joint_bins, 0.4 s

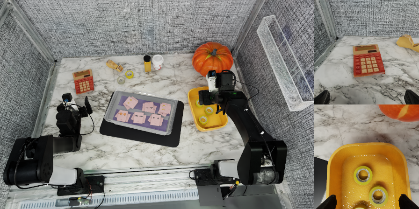R joints -1 78 56 -33 -2 -5, 352 -304 136, 56 3 -83, 7 -100 1, 75. L joints 2 88 16 60 -5 1, 377 337 118, 97 13 -21, 13 -99 -4, 93. Camera -87 -25 889, 47 -3 -88, -6 -100 0

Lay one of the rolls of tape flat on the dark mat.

129 151 164 81 129 125 192 128 128 128 128 128 128 255
